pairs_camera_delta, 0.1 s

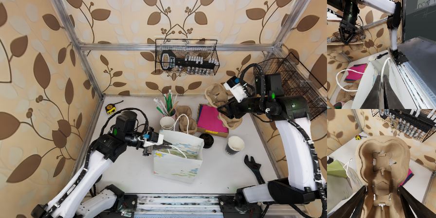R 263 -16 655, -45 -2 89, 79 -47 39, 67. L 18 141 591, 97 22 12, -16 91 -39, 4. Camera 893, 0 -63 -77

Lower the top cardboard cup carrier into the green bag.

R: position x=-1 y=+2 z=+1 rotation rx=-0.5 ry=-0.1 rz=-0.1 grip=-10 | L: position x=-1 y=+1 z=-2 rotation rx=-0.3 ry=+1.1 rz=+0.4 grip=-4
